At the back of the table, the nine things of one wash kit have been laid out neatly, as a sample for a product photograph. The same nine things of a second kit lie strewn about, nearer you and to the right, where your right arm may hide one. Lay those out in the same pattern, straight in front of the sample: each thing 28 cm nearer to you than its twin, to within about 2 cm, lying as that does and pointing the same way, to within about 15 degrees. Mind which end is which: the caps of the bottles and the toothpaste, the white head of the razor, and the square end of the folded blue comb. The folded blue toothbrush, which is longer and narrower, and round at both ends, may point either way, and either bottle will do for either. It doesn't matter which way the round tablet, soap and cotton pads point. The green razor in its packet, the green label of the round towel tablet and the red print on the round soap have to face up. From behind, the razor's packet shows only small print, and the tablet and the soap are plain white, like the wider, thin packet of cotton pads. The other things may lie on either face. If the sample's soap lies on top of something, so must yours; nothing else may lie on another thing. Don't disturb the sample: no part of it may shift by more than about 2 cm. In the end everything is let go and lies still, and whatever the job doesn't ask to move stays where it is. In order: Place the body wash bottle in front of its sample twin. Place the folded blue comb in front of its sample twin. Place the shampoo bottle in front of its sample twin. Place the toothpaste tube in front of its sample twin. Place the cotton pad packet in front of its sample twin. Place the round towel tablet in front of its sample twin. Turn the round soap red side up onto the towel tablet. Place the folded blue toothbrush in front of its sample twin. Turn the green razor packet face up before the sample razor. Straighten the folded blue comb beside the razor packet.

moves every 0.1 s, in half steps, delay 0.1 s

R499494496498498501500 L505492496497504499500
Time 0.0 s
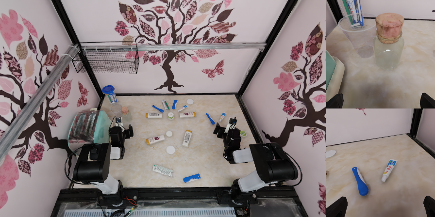C550 R599692379520528594597505478092 L433697381487539591599504513092

R497486491496498501500 L508486493497506499500
R488456474488494502500 L528452477490522497500
R480426458480490503500 L544418464488536496500
R471400438467484504500 L563386447479552495500
R463400424452480503500 L576380436469564497500
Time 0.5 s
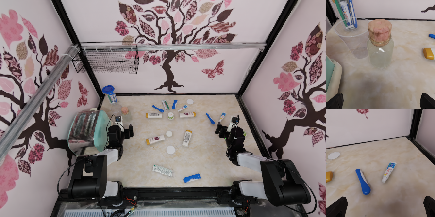C550 R598681376518529594598506480092 L436688378496541591600502504092

R459426406432476502500 L587398419455572500500
R459452394419474500500 L595422405445576501500
R456458382414474498500 L597432394440576505500
R455446374418474496500 L596428386441578507500
R459438370423474494500 L596418384446578509500
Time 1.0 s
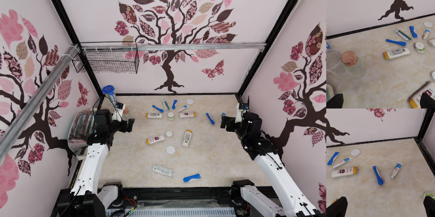C550 R590651364505549587600505492092 L450656369529553580594502465092

R466440372424476492500 L595418382447578511500
R473454382430478490500 L587432385450572510500
R479460391436482489500 L576438389455564510500
R488492411448488492500 L551468407462546508500
R496508431459492494500 L534488426470532505500
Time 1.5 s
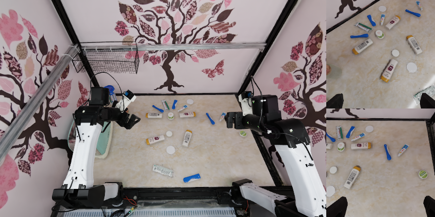C550 R583630349495573568600501506092 L464634357550571550571499430092

R503518445473496495500 L518508444477520502500
R504512464484498497500 L511508462485512499500
R501508478491498499500 L510502475490508497500
R500502487 L511496483494506496500
R498500490 L510494488497506497500
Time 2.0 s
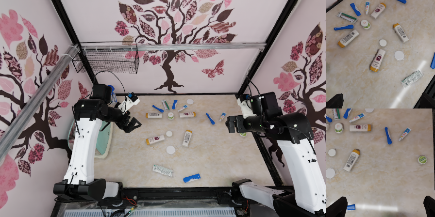C550 R583632342496582558600499508092 L466635350551577538565493425092

R499500492 L509494490499506496500
R498498494 L508494493499506496500
R499496496 L507496495
R499496498 L504496499
hold
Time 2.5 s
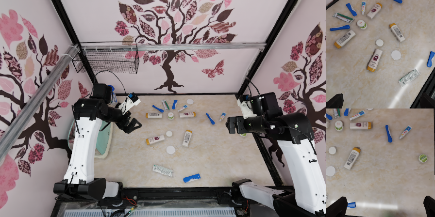C550 R583632341496582556600500508092 L468634349554577535563491423092

hold
hold
hold
R502506506498502501461 L501508504501500502482
R504512511498504501461 L504516505499502503482
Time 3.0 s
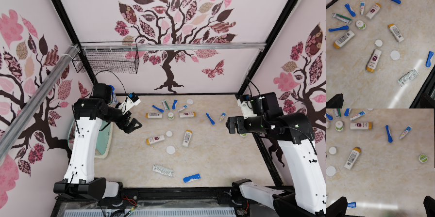C550 R583632341495582557600500509083 L468634348554577535563491423088

R514536538494512500479 L511548513494506513490
R520562561489518500500 L518580521489512521500
R532592593485526499500 L526618535485516533500
R536602610485530501500 L524640547485518540500
R539608624488534502500 L522652554488520547500
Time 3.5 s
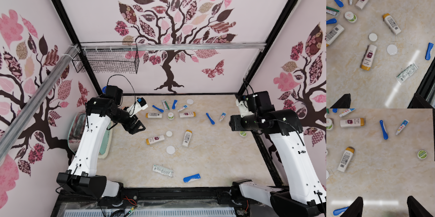C550 R586642348501587550600499500054 L474646349551583522555488418075

R539608628491536503500 L521654556490520548500
R540600626495536504500 L521652558495522551500
R545600626495538504500 L519652557496522553500
R548606623492540503500 L518652555498524552500
R551608622491540503500 L518652555500524551500
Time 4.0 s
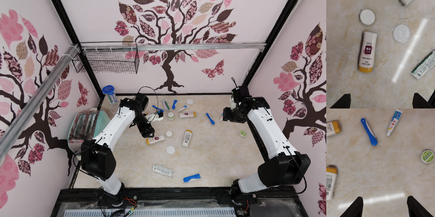C550 R593665371507593536598500480054 L482676357528596503542491410075

R551602622492540503500 L511634547501520549500
R553594626495540504500 L507616542503518544500
R553594621493540505500 L497574533505512532500
R553600615491542505500 L491540529508506523500
R546592596491538503500 L489512523509502514500
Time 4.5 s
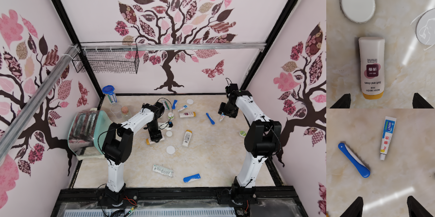C550 R601687395510596524591501458054 L488700362505600496530494405075

R541584577489534504500 L487502516508500510500
R528556541491524503500 L487502511505500509500
R523536515490518502500 L488504507503500509500
R516520492490512502500 L487504505503500509500
R512512491492508501500 L487504505503500509500
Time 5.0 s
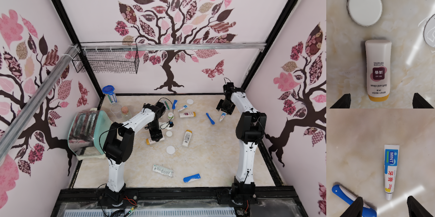C550 R605699410511597520584502445054 L488700364504600499529498404074

R511516490494506500500 L489504504503500508500
R510520488491506499500 L492504501
R510520488491506499500 L496504500
R510520488491506499500 L497504499
R511518490494504500500 L499504498
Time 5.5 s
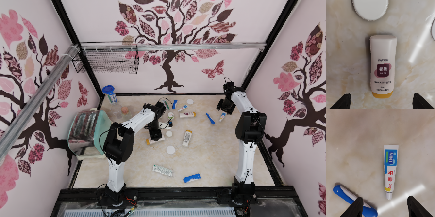C550 R606699410511598519583502444054 L486700365500600501529501404074

R511510494 L499504496
R506502498 L501502497
L501502497
L499502496
hold
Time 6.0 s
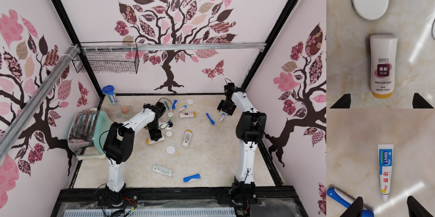C550 R607701409511598517582501442054 L486701365500600501529501404074

hold
hold
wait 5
L503514501
L503528501
L501550502
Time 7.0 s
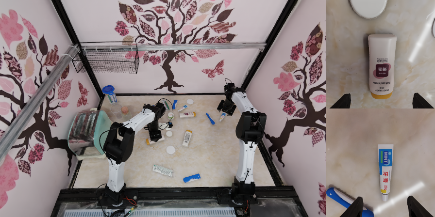C550 R607701409511598517582501442054 L485702365499600500529500404074

L501564504
L503564508
L506556511
L507538514
L507526512
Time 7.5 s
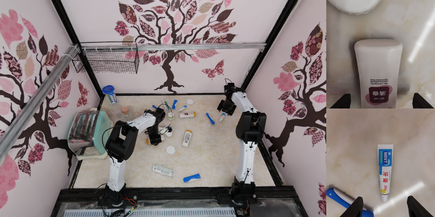C550 R607701409511598517582501442054 L485713364499600499529499404074

L506514511
L505508507
L503506503
L503506501
L503506501
L503506501
L503506501
L503506501
L501506502
L501506502
L501506502
L503506501
L503506501
L503504501
L501502502
L501502502499498498460
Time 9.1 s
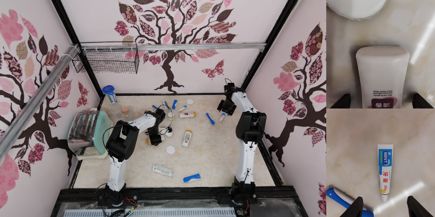C550 R607701409511598517582500442054 L485715364499600500529500404074

L501502502499498498460
L501500502500500500469
L498500501499500503485
L498500501499500503485
L498502501499500503485
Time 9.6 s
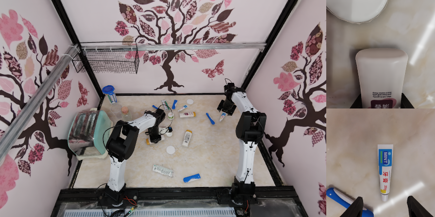C550 R607701409511598517582500442054 L486715364500600500529500404040

L498488501
L498474501
L497450499
L497424499
L497414499
L494412496
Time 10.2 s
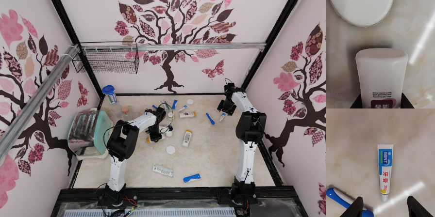C550 R607701409511598517582500442054 L487712366500600499529499404040

L492430490
L491442488
L492450490
L494450496506500498490
L496450500508500497490
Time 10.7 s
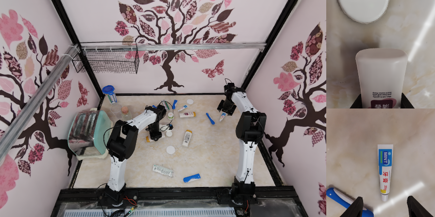C550 R607701409511598517582500442054 L486708365499600497529497404040

L497450499508500497490
L498454501508500497490
L499464503508500497490
L498484501
hold
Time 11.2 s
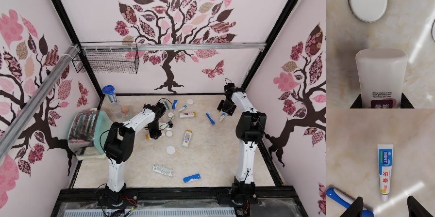C550 R607701409511598517582500442054 L486701365501600500529500404040

L497508499
L498508501
L498508501
L498506501
L498506501
L498506501
L498506501
L500506500
L500506500
L498506494
L498506490498504501490
L495506468498516501490
L494500449500526500490
L494494426502540499490
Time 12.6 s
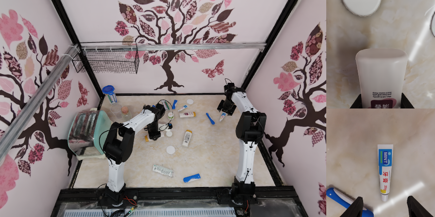C550 R607701409511598517582500442054 L484704362499600498526498403040

L497482418507548495490
L503488428509548495490
L504502441509542495490
L507520468507530495490
L510530486507520495490
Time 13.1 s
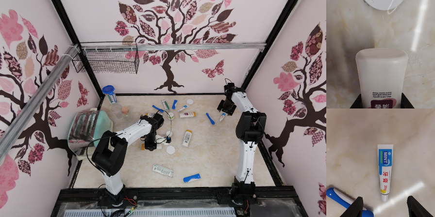C550 R607701409511598517582500442054 L481705346498600497501497400040

L511532502507512495490
L514534508507506495490
L514532508505504496490
L510534505
L509528501
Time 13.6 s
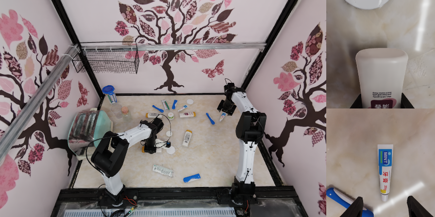C550 R607701409511598517582500442054 L481711345499600500496500400040

L508520499
L508512499
L508510497
L507510495
L504508494
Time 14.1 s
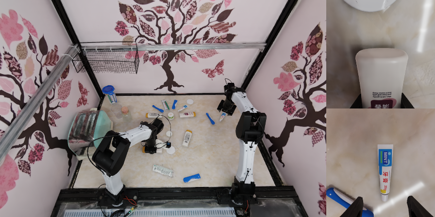C550 R607701409511598517582500442054 L482713346500600501496501400040

L504508494
L504506494
L502504495
L501502497
hold
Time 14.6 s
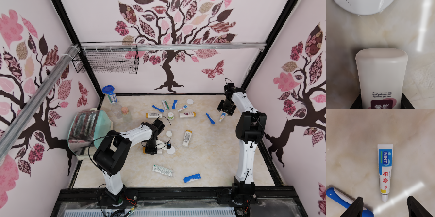C550 R607701409511598517582500442054 L482714345500600500495500400040

hold
hold
L502500499500500500514
L502500499500500500511
L500500500500500500508
hold
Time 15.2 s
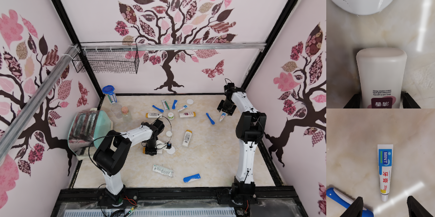C550 R607701409511598517582500442054 L482714345500600500495500400051

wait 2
L500482500
L500464500
L500440500
L501416502
L502420499
L498434494
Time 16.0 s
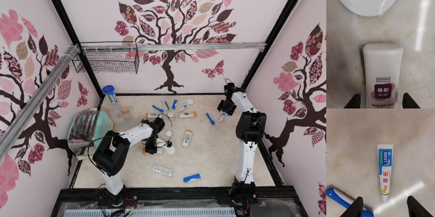C550 R607701409511598517582500442054 L483708346499600499495499400051

L511458479500496500506
L529472468500494500506
L568474447501488497500
L595474433503480497500
L618474420503472497500
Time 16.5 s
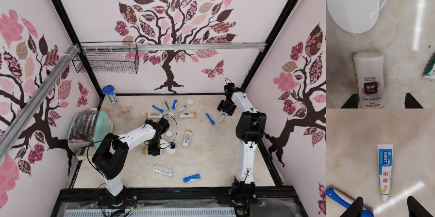C550 R607701409511598517582500442054 L490704340498600498494498400056

L627474417502466495500
L627482417501460497500
L624490414497458499500
L621492413498456501500
L621492413497456499500
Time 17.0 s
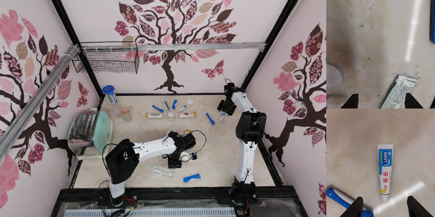C550 R607701409511598517582500442054 L517702321500600501503501400056

L606490424497458499500
L591490434498462501500
L557492458497468503500
L530492476499476503500
L504492492499482503500
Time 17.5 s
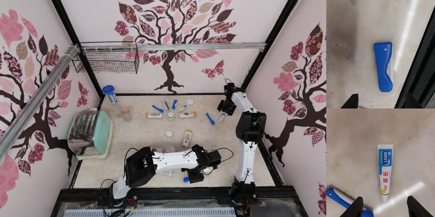C550 R607701409511598517582500442054 L538702306502600501519500402056

L497492499499488503500
L501492502501492502500
L501492504500494500500
L503492503
L501494504
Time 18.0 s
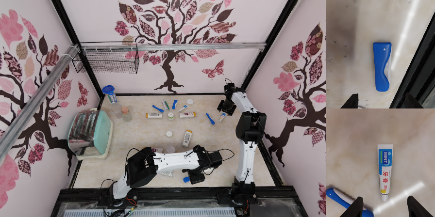C550 R607701409511598517582500442054 L538702306501600500524500403056

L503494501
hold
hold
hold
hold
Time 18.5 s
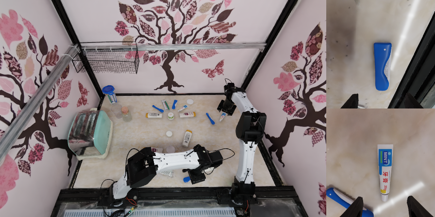C550 R607701409511598517582500442054 L538701306501600500525500403056

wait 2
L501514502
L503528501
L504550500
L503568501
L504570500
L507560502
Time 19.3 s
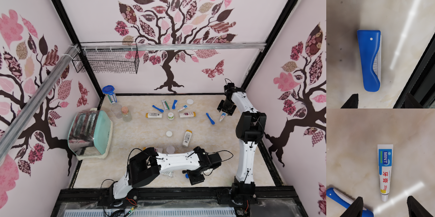C550 R607701409511598517582500442054 L538708306499600500525500403056

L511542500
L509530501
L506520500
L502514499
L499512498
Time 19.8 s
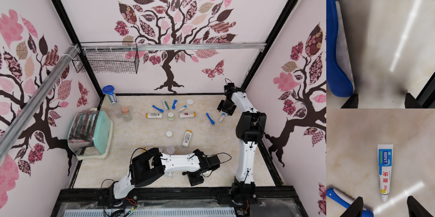C550 R607701409511598517582500442054 L539714306500600500525500403056

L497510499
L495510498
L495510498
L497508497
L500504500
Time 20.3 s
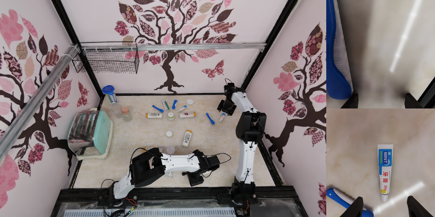C550 R607701409511598517582500442054 L539714306500600500525500403056

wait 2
L500484500
L500468500
L500442500
L502418499
L503418501
L498428501
L501444508
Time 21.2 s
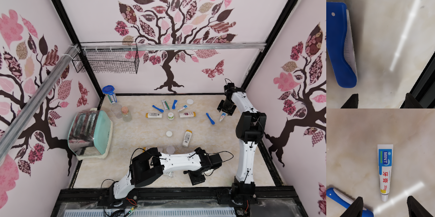C550 R607701409511598517582500442054 L540709306499600500525500403056

L509452518501498497500
L526454542
L536464563
L535480570
L524492564
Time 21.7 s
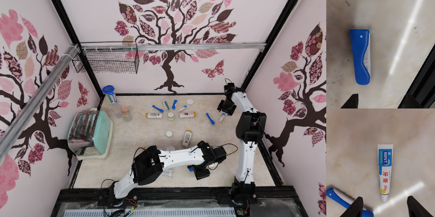C550 R607701409511598517582500442054 L546702313503600501528500404056

L506494540498502507500
L499490522498504507500
L492488507500504504500
L493488505
L493490505
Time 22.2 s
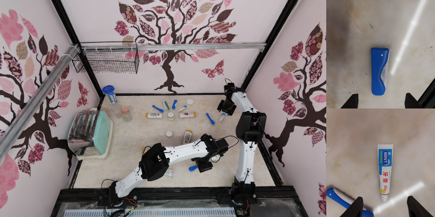C550 R607701409511598517582500442054 L550702319502600500528500404056

L493490505
L493490505
L496490506
L498490507
L501492504
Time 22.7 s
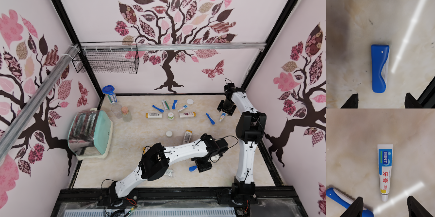C550 R607701409511598517582500442054 L549702319500600500527500404056

L501496502
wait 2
L500512500
L500526500
L501548502
L501562504500502500500
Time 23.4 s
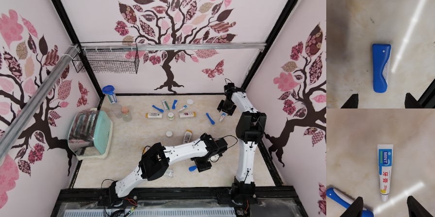C550 R607701409511598517582500442054 L548703320499600500527500404056

L506560504
L508558505
L508550505
L506544504501502497500
L504532505
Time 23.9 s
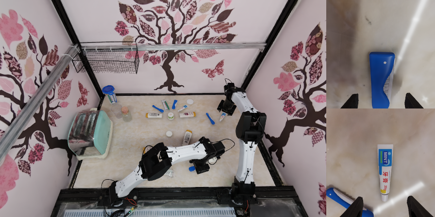C550 R607701409511598517582500442054 L548711320500600500526500403056

L501526504
L503518501
L500518500
L498518501
L498518501
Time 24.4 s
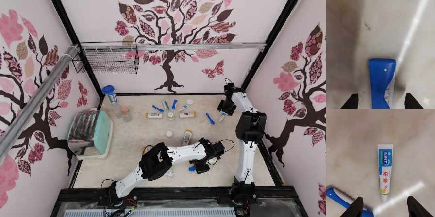C550 R607701409511598517582500442054 L549712320501600500525500403056

L496516500
L496514500
L498508501
hold
hold
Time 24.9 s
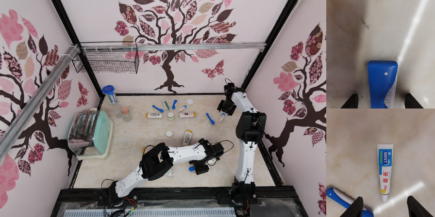C550 R607701409511598517582500442054 L548715320500600500525500403056

hold
L503500501500500500460
L503500501500500500460
L501502502500500500471
L498502501500500500485
L498502501500500500486
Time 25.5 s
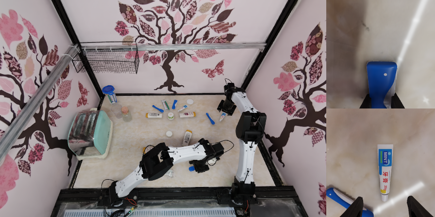C550 R607701409511598517582500442054 L548714320501600500525500403024

L498502501500500500486
L498488501
L498476501
L498454501
L500430500
L499424496
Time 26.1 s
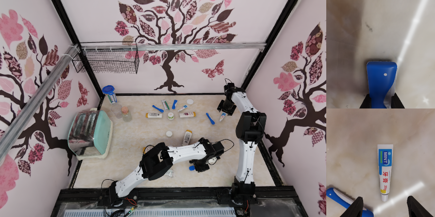C550 R607701409511598517582500442054 L549712321501600500526500403024

L492428495
L486448492
L486462492
L491470493
L494470496
